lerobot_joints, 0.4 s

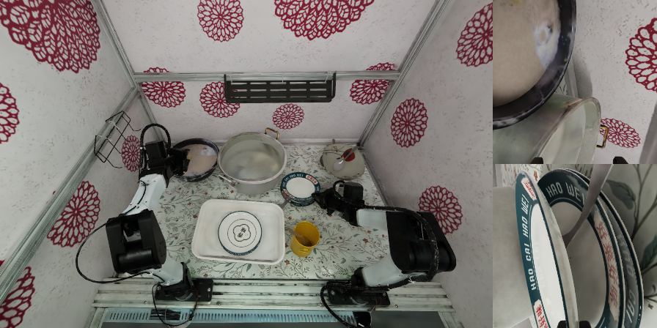R joints -1 92 31 18 -33 68, 361 -215 64, 64 55 -54, -44 -32 -84, 5. L joints 14 90 67 -11 24 -76, 457 341 223, 84 -23 -49, 48 -12 87, 41. Camera -122 61 857, 64 3 -76, 2 -100 -2
{"right_j1.pos": -0.6, "right_j2.pos": 91.7, "right_j3.pos": 31.1, "right_j4.pos": 17.8, "right_j5.pos": -33.0, "right_j6.pos": 67.6, "right_grip.pos": 5, "left_j1.pos": 13.9, "left_j2.pos": 89.7, "left_j3.pos": 67.1, "left_j4.pos": -11.1, "left_j5.pos": 24.2, "left_j6.pos": -75.7, "left_grip.pos": 43}

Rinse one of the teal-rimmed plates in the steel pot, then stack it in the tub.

{"right_j1.pos": -8.1, "right_j2.pos": 75.9, "right_j3.pos": 47.8, "right_j4.pos": -12.6, "right_j5.pos": -45.7, "right_j6.pos": 59.0, "right_grip.pos": 0, "left_j1.pos": 11.6, "left_j2.pos": 86.1, "left_j3.pos": 64.3, "left_j4.pos": -12.3, "left_j5.pos": 27.2, "left_j6.pos": -74.1, "left_grip.pos": 42}
